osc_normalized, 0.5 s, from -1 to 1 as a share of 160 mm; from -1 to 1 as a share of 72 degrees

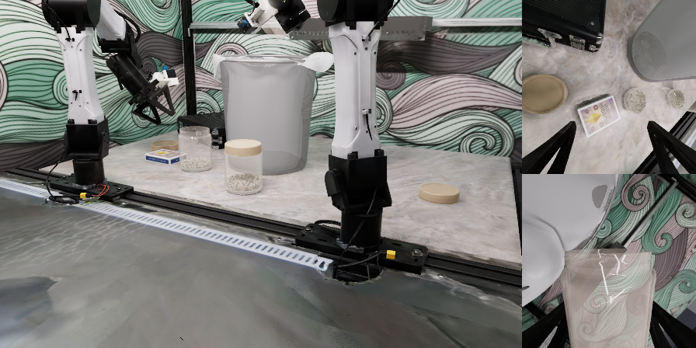R 389 9 388, 93 25 -28, 7 63 77, 85. L 294 337 122, 32 -51 -80, -38 -84 38, 92. Camera -626 -463 324, 84 45 -30, 47 -88 0

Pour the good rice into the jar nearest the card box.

[-0.002, -0.005, -0.007, -0.001, -0.004, 0.001, 0.07, -0.307, -0.275, -0.011, -0.072, -0.441, -0.210, -1.00]
